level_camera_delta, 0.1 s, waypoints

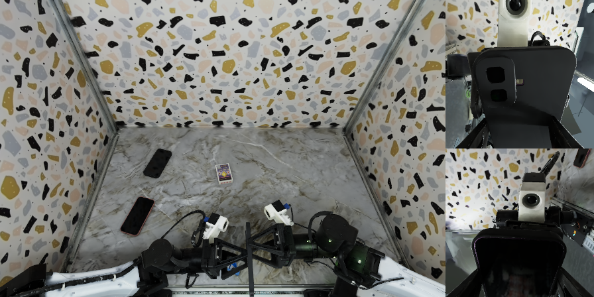R 81 602 208, -100 6 -1, 6 100 2, 79. L 58 610 185, 98 -21 -2, -21 -98 0, 60. Camera 889, 1 76 65, 100 -1 0

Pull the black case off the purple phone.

R501511498497500495499 L498502499501500498499
